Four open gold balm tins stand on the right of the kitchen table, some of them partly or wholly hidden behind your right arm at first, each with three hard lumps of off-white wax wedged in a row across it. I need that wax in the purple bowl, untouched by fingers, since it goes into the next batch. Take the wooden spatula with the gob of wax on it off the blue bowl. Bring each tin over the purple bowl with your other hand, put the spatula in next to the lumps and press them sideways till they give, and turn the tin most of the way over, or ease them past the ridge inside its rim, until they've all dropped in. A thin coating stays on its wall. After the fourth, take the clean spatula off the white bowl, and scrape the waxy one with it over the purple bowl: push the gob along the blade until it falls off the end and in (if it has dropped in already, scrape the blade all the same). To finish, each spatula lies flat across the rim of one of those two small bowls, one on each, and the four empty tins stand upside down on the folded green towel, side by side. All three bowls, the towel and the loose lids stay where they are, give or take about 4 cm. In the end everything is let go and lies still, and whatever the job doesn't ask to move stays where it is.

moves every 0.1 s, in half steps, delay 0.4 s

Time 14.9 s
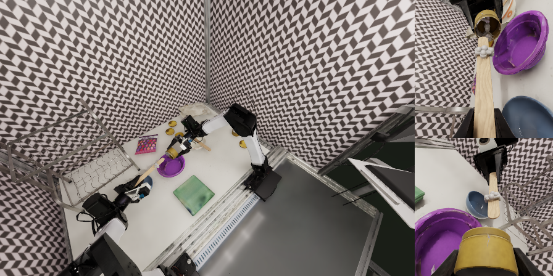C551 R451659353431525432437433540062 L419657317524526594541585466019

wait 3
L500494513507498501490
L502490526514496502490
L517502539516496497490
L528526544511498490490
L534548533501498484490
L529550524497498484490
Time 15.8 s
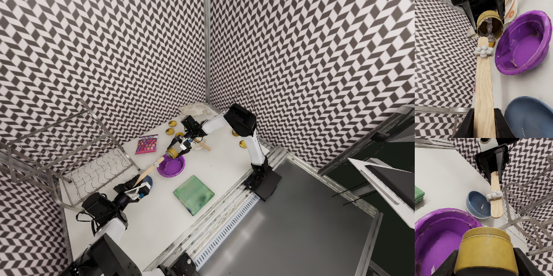C551 R451659353431525432437433540062 L419655319523524594540586469019

L511528514495498489490
R501498493 L506516513493500490490
R502496490 L502506513494502492490
R501496488 L499500516495500494490
R501496488 L507500523494500496490
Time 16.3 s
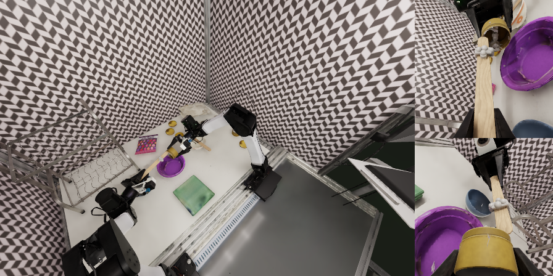C551 R451660354430525433437434541062 L423657326524517596542587474019

R503498488 L515500531
R502498486 L525512528491504500490
R502498481497494499490 L532524524487506500490
R501498475498492501490 L531526514476514505490
R501496470498490501490 L534526506467522509490
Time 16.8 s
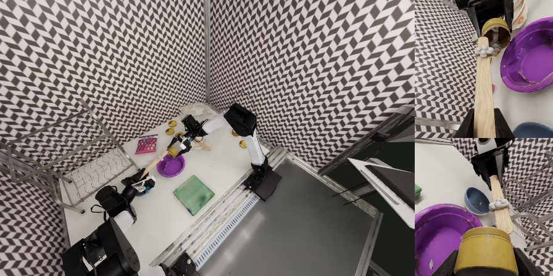C551 R450660355429526435438433541062 L423656327524518595544585472019

R502490468497488504490 L533516504463528516490
R501486466496486506490 L537514502461530517490
R500486464496486506490 L535506508467530518490
R500484464496486506490 L536500514469528519490
R500484464496486506490 L539508512479522512490
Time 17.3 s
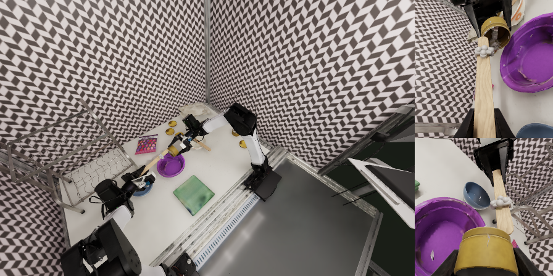C551 R451661358427528437438435543062 L422655330526526593540585465019

R500484464496486506490 L540518509489516505490
R500484464496486506490 L541528507495514498490
R499484465497486508490 L541530507496514495490
R499484465497486508490 L541530507496512495490
R499484465497486508490 L541530507495512494490
